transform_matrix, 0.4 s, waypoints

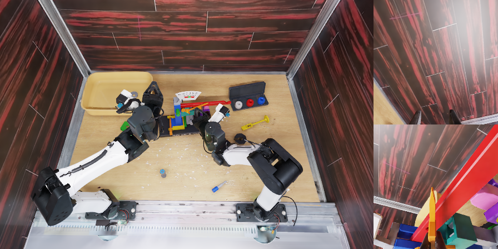R 387 -44 172, 93 34 -10, 5 -41 -91, 6. L 364 117 357, 100 0 4, -4 -27 96, 28. Camera -137 -15 981, 49 2 -87, 2 -100 -1
right matrix: 0.355 0.048 0.934 0.387 -0.847 -0.406 0.342 -0.044 0.396 -0.913 -0.103 0.172; gripper: 0.006
left matrix: -0.009 -0.035 0.999 0.364 0.964 -0.265 0.000 0.117 0.265 0.964 0.036 0.357; gripper: 0.028

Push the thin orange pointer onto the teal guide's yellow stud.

right matrix: 0.317 0.067 0.946 0.384 -0.707 -0.648 0.283 -0.039 0.632 -0.758 -0.158 0.182; gripper: 0.001
left matrix: -0.009 -0.034 0.999 0.364 0.964 -0.267 -0.001 0.117 0.267 0.963 0.036 0.356; gripper: 0.029
